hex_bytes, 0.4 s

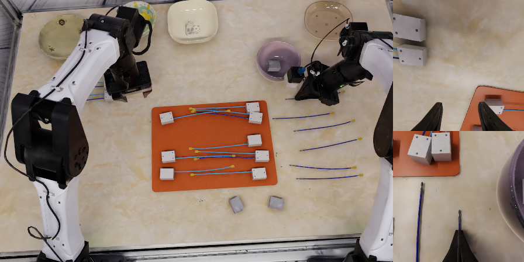R 245 839 428, -57 82 -2, -4 0 100, 1. L -186 787 414, -1 100 -3, 97 1 25, 42. Camera 853, -3 93 37, 100 4 0

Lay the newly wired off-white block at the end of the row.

800800800800800800FFF7908AF8548037EDBC28BA
